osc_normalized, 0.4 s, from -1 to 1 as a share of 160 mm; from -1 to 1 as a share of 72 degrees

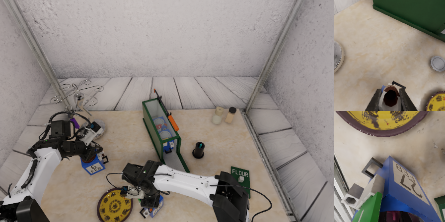R 172 43 81, 0 2 -100, 99 -11 0, 16. L 368 282 175, 50 -44 -74, -64 -77 2, 23. Camera -75 5 863, 69 -4 -72, -4 -100 2

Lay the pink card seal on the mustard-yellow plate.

[-0.013, 0.006, -0.006, -0.003, -0.001, 0.001, 1.00, 0.008, 0.006, -0.040, 0.004, -0.009, 0.006, 1.00]
